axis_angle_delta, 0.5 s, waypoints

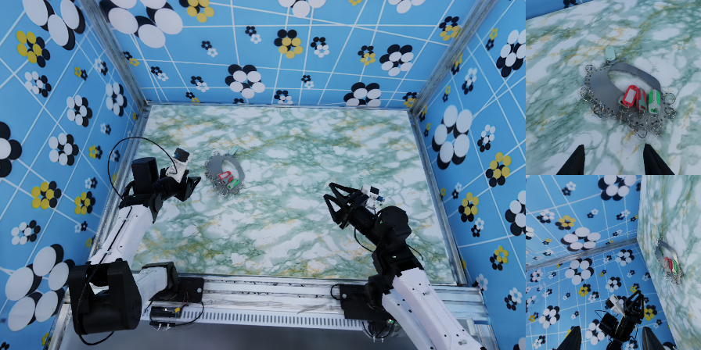R 244 -155 205, 73 68 -10, -24 12 -96, 46. L 320 265 132, 69 -40 -60, -49 -87 2, 45. Camera -115 12 918, 50 3 -87, 5 -100 -1

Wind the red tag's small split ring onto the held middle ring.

done
